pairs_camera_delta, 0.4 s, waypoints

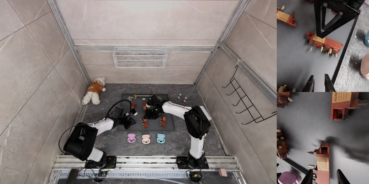R 72 215 927, -45 56 70, 89 16 44, 38. L -35 237 885, 72 25 65, 46 54 -71, 17. Camera 902, 1 -64 -77

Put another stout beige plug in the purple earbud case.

R: position x=-7 y=-1 z=-8 rotation rx=-2.5 ry=-3.9 rz=+0.3 grip=+1 | L: position x=+33 y=+15 z=+3 rotation rx=+12.7 ry=+11.8 rz=+9.9 grip=-1
